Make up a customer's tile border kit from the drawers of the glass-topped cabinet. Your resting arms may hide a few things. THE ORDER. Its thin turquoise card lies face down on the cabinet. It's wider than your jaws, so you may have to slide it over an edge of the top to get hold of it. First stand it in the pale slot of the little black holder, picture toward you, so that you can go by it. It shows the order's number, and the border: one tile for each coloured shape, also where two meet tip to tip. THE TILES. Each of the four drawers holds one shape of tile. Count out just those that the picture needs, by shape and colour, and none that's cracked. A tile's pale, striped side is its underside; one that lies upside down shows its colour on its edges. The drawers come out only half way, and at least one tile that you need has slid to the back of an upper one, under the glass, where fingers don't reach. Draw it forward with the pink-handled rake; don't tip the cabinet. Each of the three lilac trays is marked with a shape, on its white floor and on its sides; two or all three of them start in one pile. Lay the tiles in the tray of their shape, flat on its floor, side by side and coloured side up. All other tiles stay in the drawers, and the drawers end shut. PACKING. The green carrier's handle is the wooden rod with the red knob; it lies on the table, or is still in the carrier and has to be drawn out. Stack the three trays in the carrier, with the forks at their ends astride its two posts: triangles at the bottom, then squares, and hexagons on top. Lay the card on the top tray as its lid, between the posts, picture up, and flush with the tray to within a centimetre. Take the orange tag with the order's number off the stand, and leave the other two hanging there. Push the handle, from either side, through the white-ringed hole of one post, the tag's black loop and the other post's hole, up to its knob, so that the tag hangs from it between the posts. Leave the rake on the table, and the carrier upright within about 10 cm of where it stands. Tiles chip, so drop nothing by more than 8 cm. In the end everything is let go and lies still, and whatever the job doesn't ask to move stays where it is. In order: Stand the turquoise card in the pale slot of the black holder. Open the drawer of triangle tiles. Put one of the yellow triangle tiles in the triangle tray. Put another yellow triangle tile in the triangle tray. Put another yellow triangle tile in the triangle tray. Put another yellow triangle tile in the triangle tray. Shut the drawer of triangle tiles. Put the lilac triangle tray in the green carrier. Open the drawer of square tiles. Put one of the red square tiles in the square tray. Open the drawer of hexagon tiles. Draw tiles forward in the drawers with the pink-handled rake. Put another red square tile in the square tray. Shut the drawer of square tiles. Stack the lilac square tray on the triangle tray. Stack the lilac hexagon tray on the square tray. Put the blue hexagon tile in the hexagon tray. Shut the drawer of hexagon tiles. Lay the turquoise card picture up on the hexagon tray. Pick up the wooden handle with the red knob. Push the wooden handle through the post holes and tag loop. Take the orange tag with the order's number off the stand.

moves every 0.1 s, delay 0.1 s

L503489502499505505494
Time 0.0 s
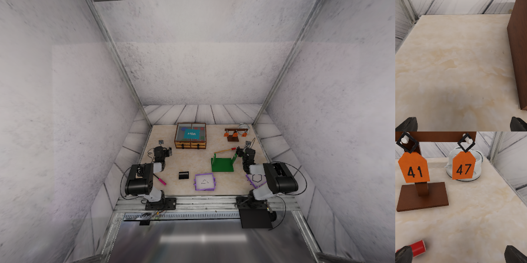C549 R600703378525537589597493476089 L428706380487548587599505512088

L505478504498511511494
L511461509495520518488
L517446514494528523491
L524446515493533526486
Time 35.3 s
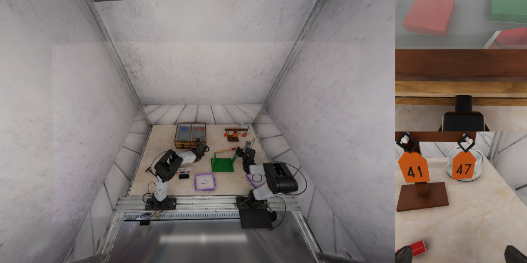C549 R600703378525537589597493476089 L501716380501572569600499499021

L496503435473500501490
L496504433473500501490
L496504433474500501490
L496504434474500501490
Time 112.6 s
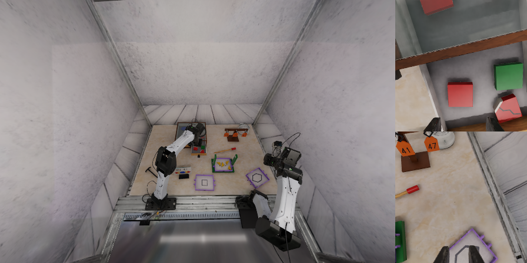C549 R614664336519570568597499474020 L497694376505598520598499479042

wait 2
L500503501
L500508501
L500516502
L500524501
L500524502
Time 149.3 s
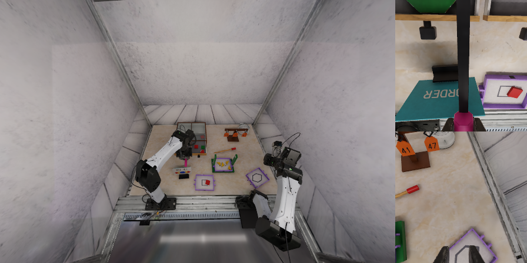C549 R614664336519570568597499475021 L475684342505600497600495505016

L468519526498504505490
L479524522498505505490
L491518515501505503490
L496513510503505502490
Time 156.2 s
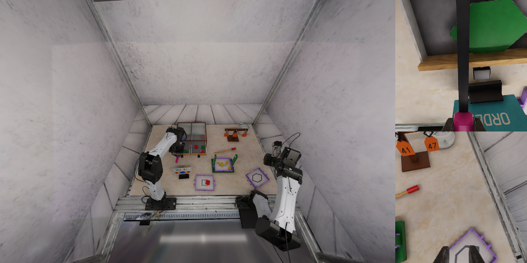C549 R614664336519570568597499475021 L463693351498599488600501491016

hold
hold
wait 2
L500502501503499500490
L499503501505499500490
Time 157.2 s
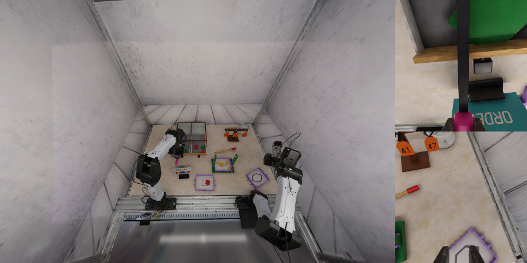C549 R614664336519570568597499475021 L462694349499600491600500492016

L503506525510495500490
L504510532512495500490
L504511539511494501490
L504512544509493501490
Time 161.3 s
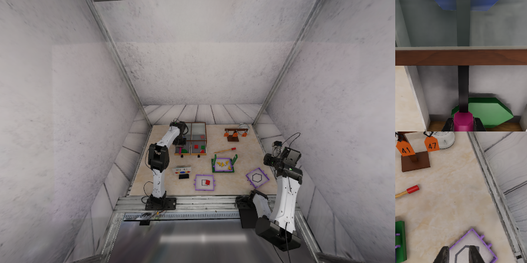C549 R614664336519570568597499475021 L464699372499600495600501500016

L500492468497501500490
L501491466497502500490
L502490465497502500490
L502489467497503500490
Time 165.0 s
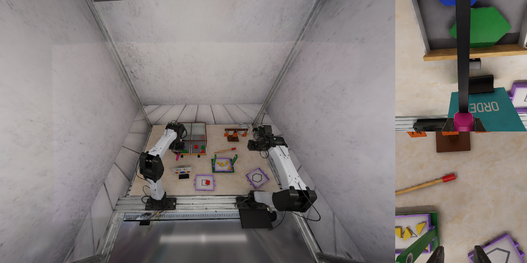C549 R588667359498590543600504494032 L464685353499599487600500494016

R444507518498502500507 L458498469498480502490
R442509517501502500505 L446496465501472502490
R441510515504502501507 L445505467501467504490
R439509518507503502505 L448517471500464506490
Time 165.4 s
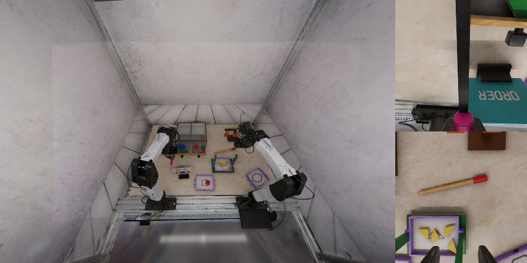C549 R566671363495591540600505500040 L449685340501599484599501517016

R437508520510503502507 L455533475499463507490
R436508521512503503500 L458544478498462509490
R436510522512503503500 L463549479504462509490
R436511523513504503500 L467550480510463509490
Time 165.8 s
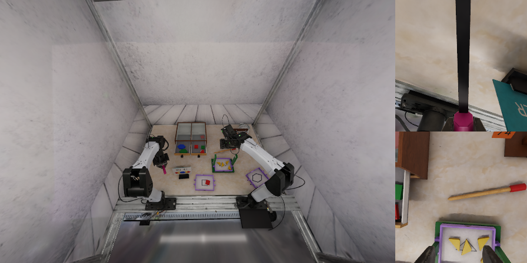C549 R544676366491588546600507505047 L436699328502598478585509551016

R436513525512505502500 L473549478518465510490
R436514526511505502500 L477546480524467511490
R436514528510506500500 L483539492522475509490
R439515528509507498500 L486531505517483508490
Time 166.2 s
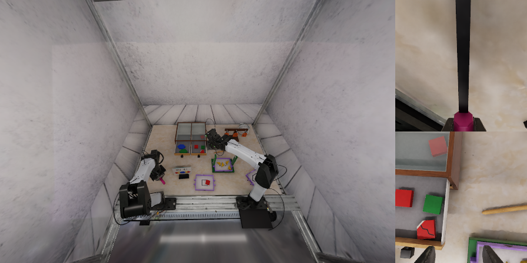C549 R521684371490585552599508507047 L431715314500600493565506576016

R442517526507508496500 L488524516511490506490
R447520523506508494500 L490523515507493504490
R465518516504508493500 L491517512505495504490
R481516509502507492500 L492513509503496503490
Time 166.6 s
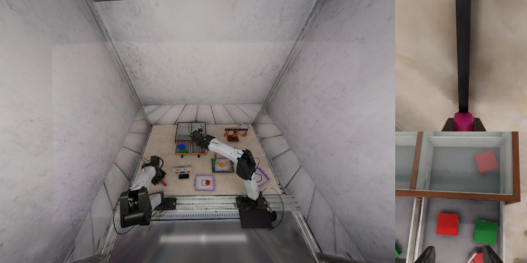C549 R498690378492582557600507505047 L430723316498600500560501580016

R500510504501506492500 L492506508503496503490
R507504503501505494500 L493504505501496503490
R510503502501504495500 L494503503500497502490
R508503502501503495500 L495502501499497502490
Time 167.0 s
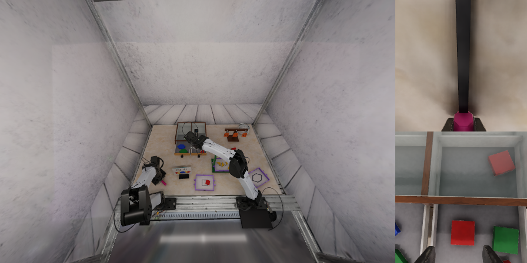C549 R496692379496582557600504502047 L429724318497600503560499580016

R507503502501503496500 L495502500499497502490
R507502502501503496500 L495502500499497502490
R505503502501502497500 L496502500499497502520
R503503501 L497501500499498501520
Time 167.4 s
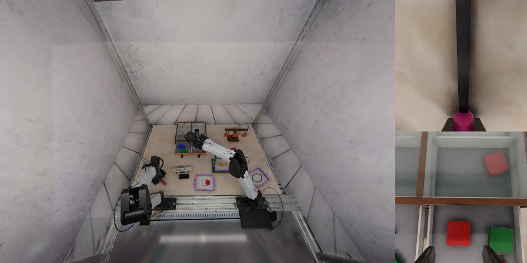C549 R498692379499581558600501500047 L428724318496600503558500581019

R502503500 L498500500500499501514
R501502500
R500502500
R500502499
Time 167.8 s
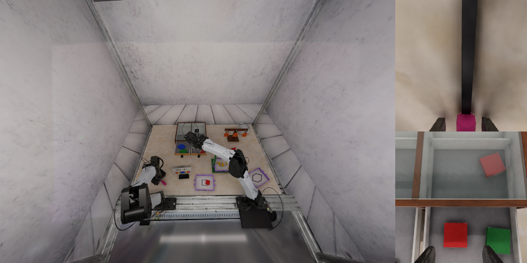C549 R498692379500581559600500500047 L428724318495600502557501582034

hold
hold
hold
hold
hold
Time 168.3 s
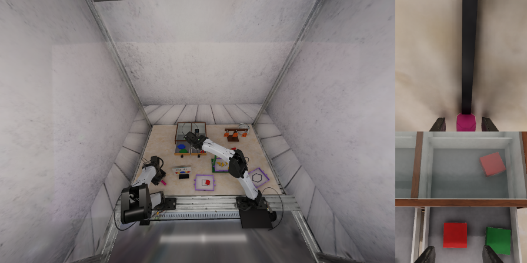C549 R498692379500581559600500500047 L428724318495600502557501582034

hold
hold
hold
hold
hold
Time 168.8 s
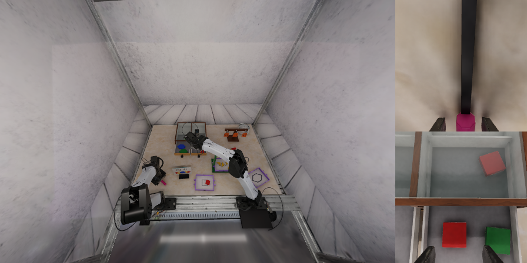C549 R498693379501581558600500500047 L428724318495600502557501582034

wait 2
R498504502
R496509504
R495514506
R494519507
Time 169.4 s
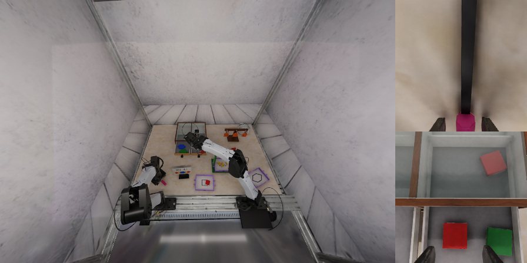C549 R498693380500581559600501500047 L428724318495600502557501582034

R496523506
R498524504
R499521503
R499519503
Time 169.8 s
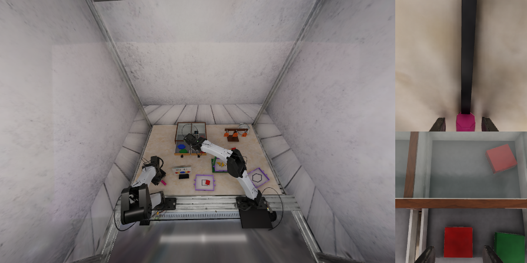C549 R497699380500581559600500500047 L428724318495600502557501582034

R498516504
R499514504
R498509503
R500507503
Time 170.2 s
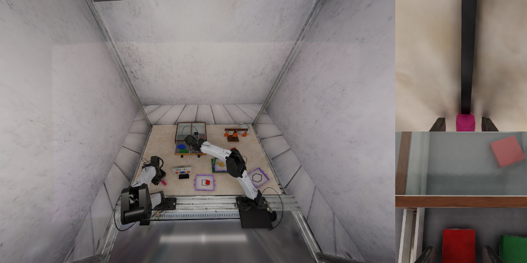C549 R497702380500581559600500500047 L428724318495600502557501582034

R500506502
R500506502
R501507502
R501506501
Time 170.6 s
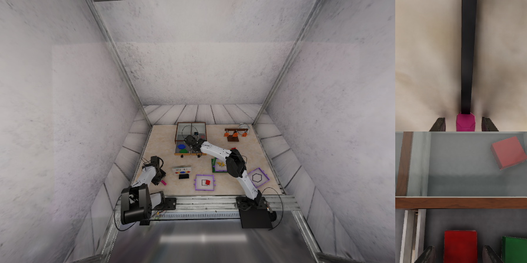C549 R496703381500581559600501500047 L428724318495600502557501582034

R501504501499501499475
R500502500499501500475
R500500501499501500486
R500499500499500500492
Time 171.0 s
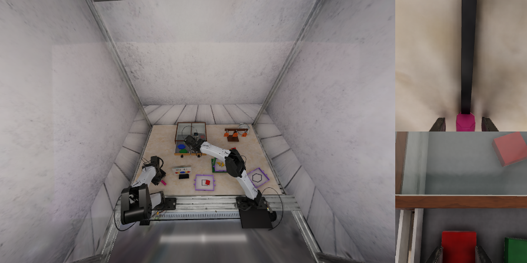C549 R496704381500581559600500500032 L428724318495600502557501582034

R500499500500500500492
R500499499500500500491
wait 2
R501493498 L500493499
R501487497 L500486499
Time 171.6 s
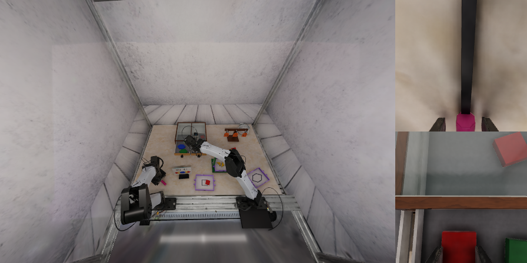C549 R496704381500581559600500500032 L428724318495600503557501582034

R504475488500498501490 L496474508497502499500
R507464481501496503490 L492465518495505499500
R512456464503491505490 L485460534492511499500
R516448448505486508490 L481462539490516499500
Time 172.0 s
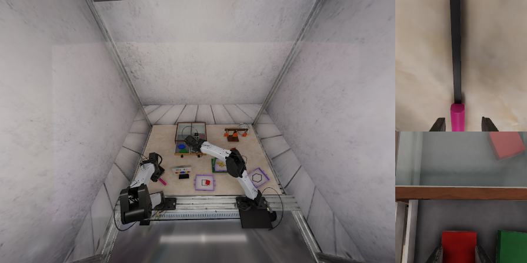C549 R500702376502583555600497501032 L425714325495600503560501580034

R511449438507482511490 L479460536492521500500
R503455437509480513490 L479456531497524502500
R498473438507478511490 L482449518506525505500
R498489438505477508490 L485446510512526507500
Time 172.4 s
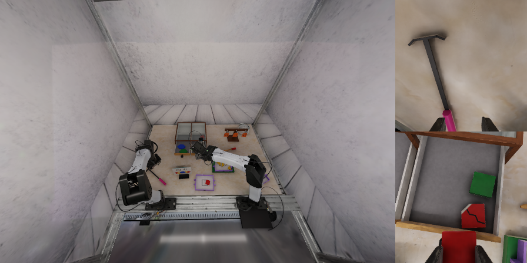C549 R507692354486582556598503520032 L418700340493600506574501567034

R497504440504476504490 L489446499518525510500
R496513442503476502490 L493443496524524511500
R492520445503475502490 L497444494528523513500
R489525448503475502490 L500449493529522513500
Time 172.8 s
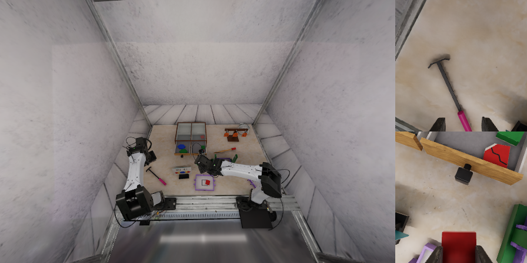C549 R509701333477584550590500543032 L414682338484593532586497550034

R487526452504476504490 L503457494528521513500
R484525455504476505490 L503458497528520513500
R484515467504481507490 L504466503522517511500
R483504478504486509490 L504473507517514509500
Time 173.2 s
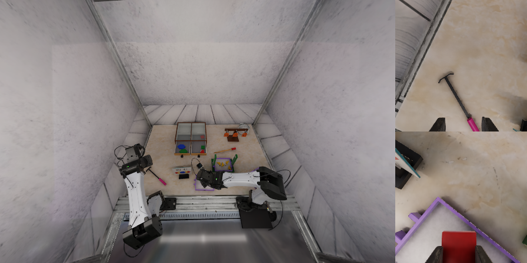C549 R510715317470586542577496563032 L415669332479578558593498537034

R484494491504492509490 L504483511511511506500
R488491497503495508490 L501492511507508503500
R491490499503497507490 L501494510505506501500
R494491499502497506490 L500493510505504501500
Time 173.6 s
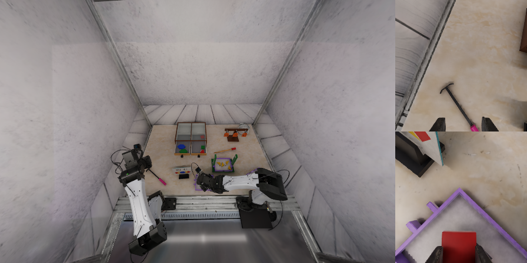C549 R507715315465584542574498567032 L415666332480574564595500530034

R495492499502498505490 L501493510505504501500
R496492499502498504490 L500493509505503501500
R496491499502498504490 L500494508504502501500
R496492499502499504490 L500496505
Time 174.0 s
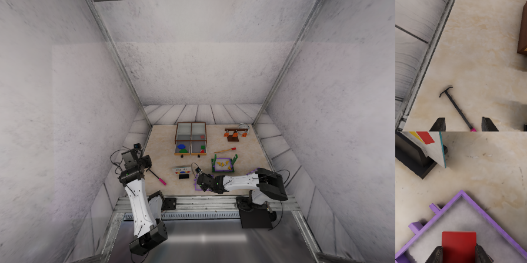C549 R507715315462582542573499568032 L416665334481572567596499528034

R498495500 L500499503
hold
hold
hold
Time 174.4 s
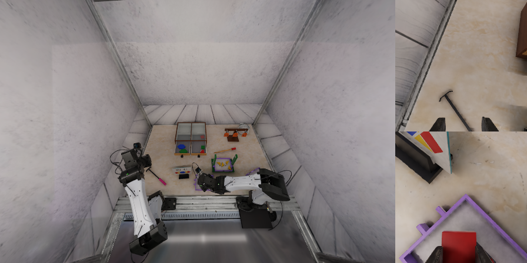C549 R506713315460581543573500569032 L415664335481571568596500528034

hold
R501505501
R500509500
R500516500
R499521500
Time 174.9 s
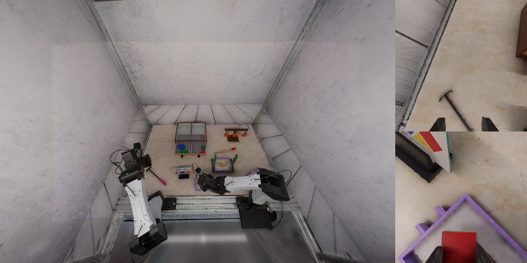C549 R506714315459580543573501569032 L415665335481571568596500528034

R499524500
R499523501
R498516501
R498512501
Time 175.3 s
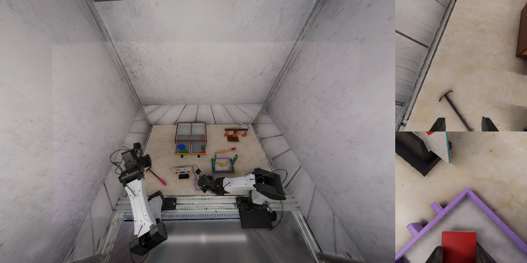C549 R506720314459581542572500569032 L415665335481571568596500528034

R499509501
R500508501
R501508501
R502508501499501497490
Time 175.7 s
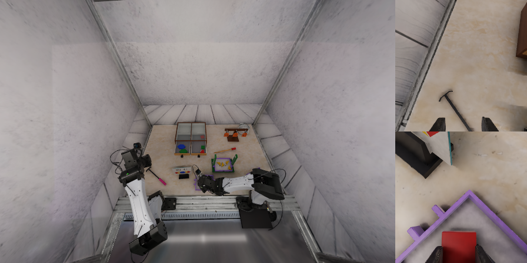C549 R505720315458580543572501569032 L415665335481571568596500528034

R503509501499501497514
R503509501499501497512
R502507501500501498508
R501503501
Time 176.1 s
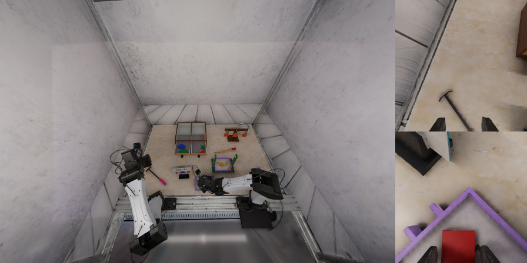C549 R506722314460581542572500569043 L415665335481571568596499528034

hold
hold
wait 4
R500493500 L510503509494502498500
R499485500 L520506519488504497500
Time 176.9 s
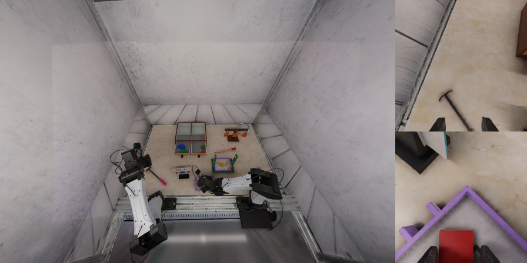C549 R506722315460581543573499568043 L416665335481572567596500528034

R499475496499493498495 L535509533480505496505
R497465492499487497495 L541507539476503496505
R496464484498475496490 L546508538477500498506
R498470477496466493492 L547510532478497500500
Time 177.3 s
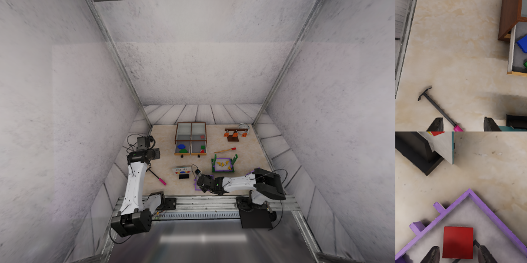C549 R505715313458582540567498574035 L432671350494588547599499514040

R503483472495460489488 L551510521484496501506
R505489469495457488492 L554510516489496502500
R507493467494457488495 L558512508495497501506
R509495467494457490500 L560513504500498501500
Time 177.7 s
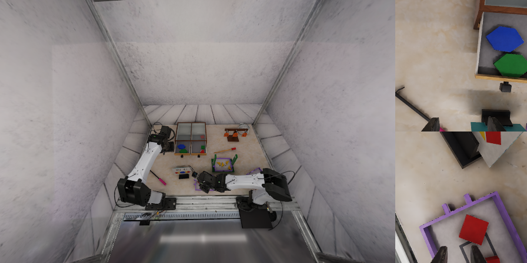C549 R505712307457588521536495593024 L453677357495595532600502509047

R509496472494465493500 L561514501504499499506
R508497477495472495500 L562515502507499498500
R505495483496482498500 L561522500508499497500
R501493489497488500500 L561527499509499497500
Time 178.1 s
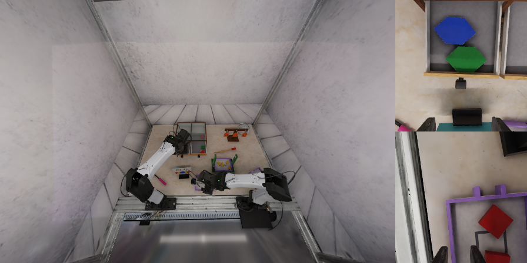C549 R508714302461592507509497599023 L475683355499594535600500503053

R499491493497493501500 L559533501510499497500
R498491495497495501500 L558536505510498497500
R498491495497496502500 L551539511509498499500
R498492496497497502500 L547540514509498500500
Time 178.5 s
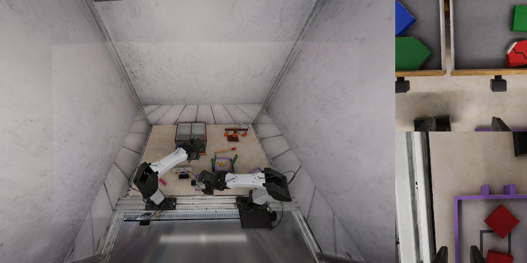C549 R508713301461592505505497600023 L495696352501592539600499498053

R499493496498498501500 L529527518507497500500
R499494498 L514513519506497500500
R499494499 L502500520505496499500
R500497499 L499496520505497500500
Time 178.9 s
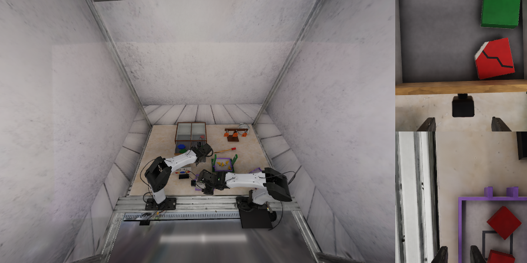C549 R508712300461592502503499600023 L503704355502591542600499498053

L498496519505497500500
L499496518505498501500
L500495528508499501500
L499495539511499501500
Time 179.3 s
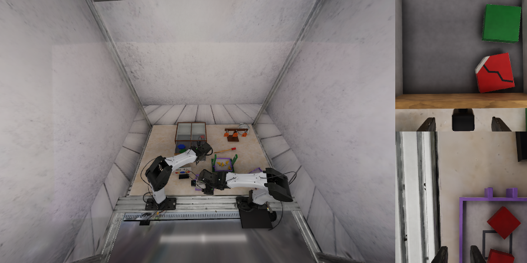C549 R508711300460592502503499600023 L503704358502589545600498500053

L499495548514499501500
L499494551516500502500
L500491556519499502500
L501488559521499501500
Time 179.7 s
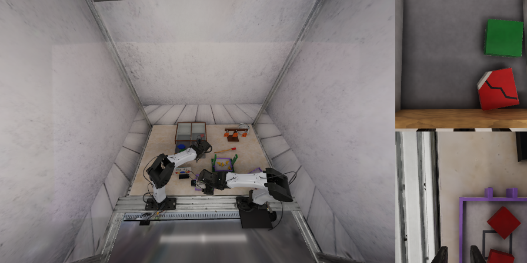C549 R508711300460592502503499600023 L502706368501586552600499500053

L501487558520499500500
L501486556520499500500
L501485550518499500500
L501485545516499500500
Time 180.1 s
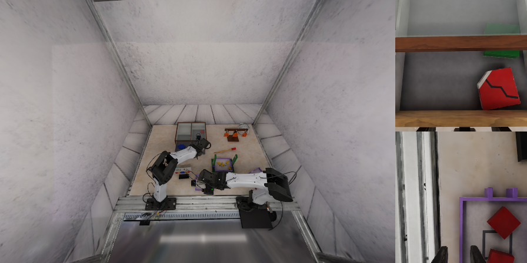C549 R508711300460592502503499600023 L502707379501579562600499500053

L501485537513499500500
L501485532511499500500
L501485525510499500500
L501485521509499500500
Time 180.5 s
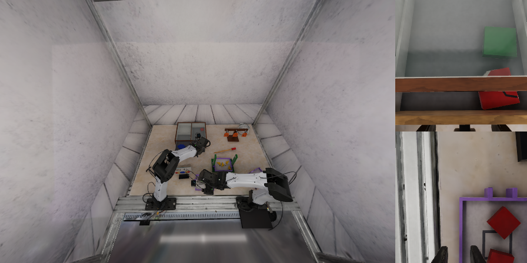C549 R508711300460592502503499600023 L502707385501575566600499499053

L501485518508499500500
L501486517507499500500
L500487517507499500500
L500488515506499500500
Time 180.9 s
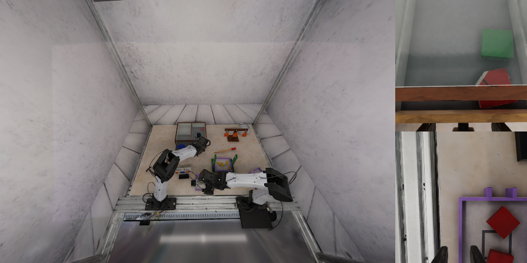C549 R508711300460592502503499600023 L503705387501573568600500499053

L500490511505499499500
L500494506503499500500
L500497503
hold
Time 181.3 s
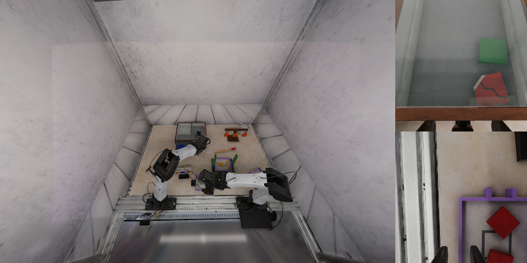C549 R508711300460592502503499600023 L503703389501571571600499500053

hold
R501506500
R501512500
R501520500
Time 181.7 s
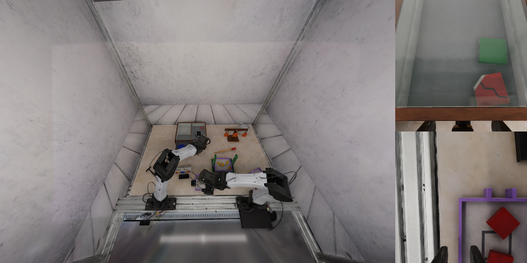C549 R508712300460592503503499600023 L503703389501571570600500500053

R500525500
R499527501
R498526501
R497519501
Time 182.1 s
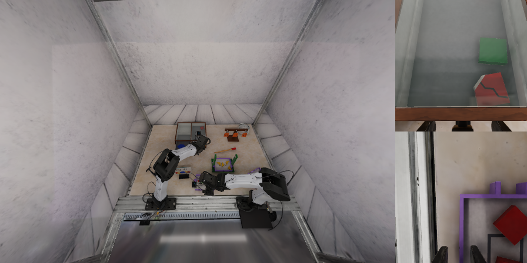C549 R509719300461592502503499600023 L503703389500571570600500500053

R497513501
R497508501
R498506501
R500506501
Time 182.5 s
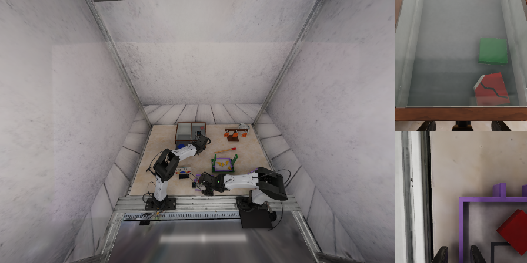C549 R508721300459591503503498600023 L503703389500571570600500500053

R501507500
R502507500
R502506500
R502503500499500499477
